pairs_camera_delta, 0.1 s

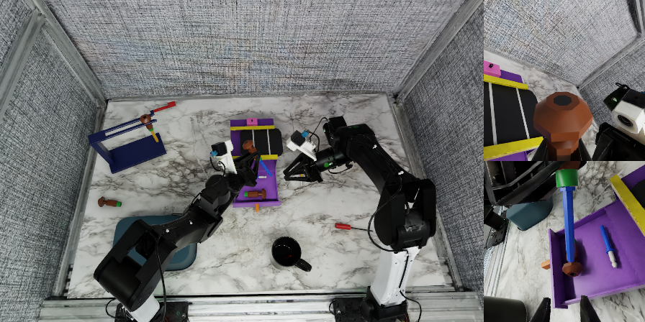R 139 40 853, -86 38 33, 10 -51 85, 23. L 36 -16 828, 57 -71 41, 61 3 -79, 20. Camera 914, 0 -44 -90

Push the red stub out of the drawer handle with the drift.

R: position x=+26 y=+20 z=-5 rotation rx=+2.6 ry=+7.4 rz=-5.8 grip=+1 | L: position x=-32 y=-23 z=-4 rotation rx=-0.4 ry=-8.8 rz=-5.1 grip=-20
